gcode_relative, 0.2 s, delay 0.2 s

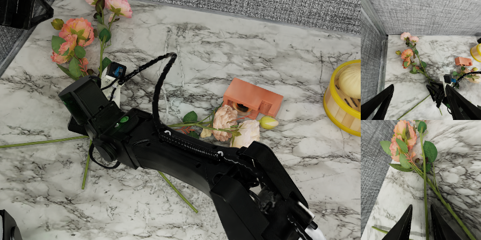R 346 307 29, 60 52 -60, 22 -83 -51, 34. L 374 401 256, 68 -22 -70, -16 -98 15, 93. Camera -116 -6 711, 58 15 -80, 26 -97 0

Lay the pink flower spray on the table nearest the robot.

T1 G91 G1 X-0.2 Y-0.1 Z2.6 A0.2 B-0.2 C0.0 S0.0
